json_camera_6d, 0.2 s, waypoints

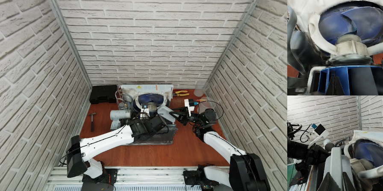R 161 94 670, -96 -25 7, 21 -57 79, 16. L 4 128 704, -5 -27 96, 100 -2 4, 0. Camera 861, 2 -66 -75
{"right": {"position": [0.161, 0.094, 0.670], "rotation": [0.164, -0.778, -0.606, 0.205, -0.574, 0.792], "gripper": 0.016}, "left": {"position": [0.004, 0.128, 0.704], "rotation": [-0.007, -0.963, -0.270, 0.999, -0.019, 0.042], "gripper": 0.000}}

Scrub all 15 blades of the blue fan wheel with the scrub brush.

{"right": {"position": [0.162, 0.092, 0.671], "rotation": [0.170, -0.775, -0.609, 0.220, -0.573, 0.790], "gripper": 0.000}, "left": {"position": [-0.004, 0.118, 0.700], "rotation": [-0.013, -0.949, -0.315, 0.997, -0.037, 0.071], "gripper": 0.000}}
